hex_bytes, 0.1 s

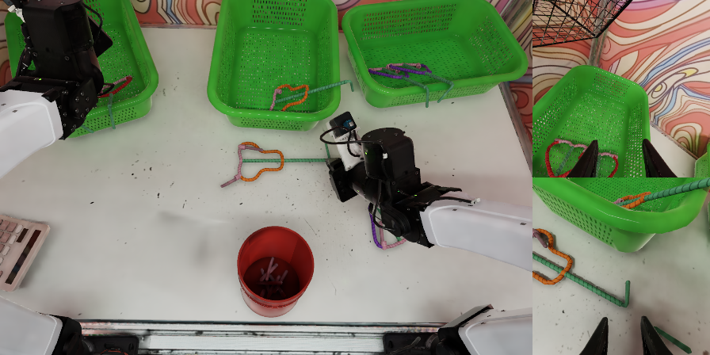R 159 634 365, -30 63 72, 87 -13 47, 29. L -316 454 507, -42 30 86, 78 -36 51, 38. Camera 690, 3 89 45, 100 -3 0

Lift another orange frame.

8038058067FA806805AAB8008037FB80080080094A
